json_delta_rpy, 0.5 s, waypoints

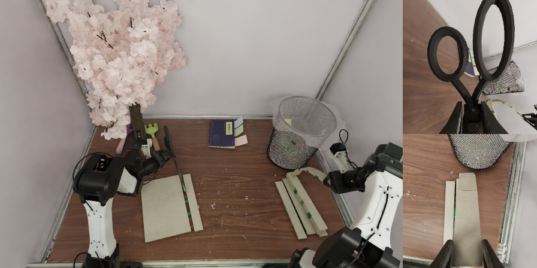R 239 -425 222, 46 9 -88, 21 -98 1, 32. L 443 143 87, 68 -72 -13, -18 -34 92, 22. Camera -148 24 888, 66 -1 -75, 0 -100 2

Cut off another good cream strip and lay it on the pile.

{"right": {"position": {"x": -50.0, "y": -10.2, "z": -60.0}, "rotation": {"roll": 0.7, "pitch": -1.9, "yaw": 3.7}, "grip": 0.00}, "left": {"position": {"x": 4.0, "y": -2.0, "z": 10.0}, "rotation": {"roll": 2.5, "pitch": -2.9, "yaw": -0.3}, "grip": 0.00}}
